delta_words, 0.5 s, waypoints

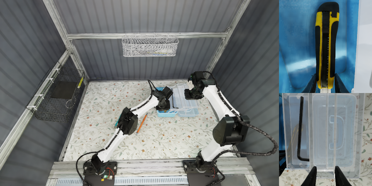R 335 694 522, 0 93 37, 100 0 -1, 28. L 189 829 511, 37 91 17, 93 -36 -10, 27. Camera 884, -1 77 63, 100 2 0

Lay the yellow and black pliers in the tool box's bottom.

R right 0 tipaway 0 open 1 L left 1 away 2 tipright 1 close 27
